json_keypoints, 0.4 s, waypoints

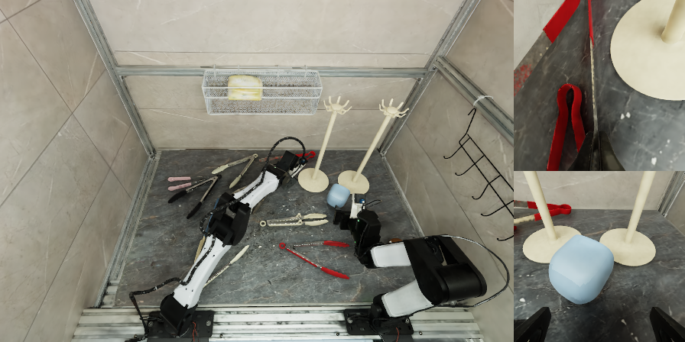R 367 -291 75, 92 -9 -38, -8 -100 5, 94. L 546 -62 43, 59 -24 -77, -70 -61 -35, 6. Camera -115 85 886, 64 -2 -77, -1 -100 1
{"right": {"points": [256.3, -280.1, 120.3, 371.2, -234.0, 72.0, 362.6, -347.9, 78.0]}, "left": {"points": [475.0, -33.7, 135.3, 537.2, -70.5, 38.6, 555.6, -54.4, 47.9]}}

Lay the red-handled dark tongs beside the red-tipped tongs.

{"left": {"points": [473.8, -32.5, 165.2, 541.7, -70.1, 73.1, 555.5, -57.6, 80.3]}}
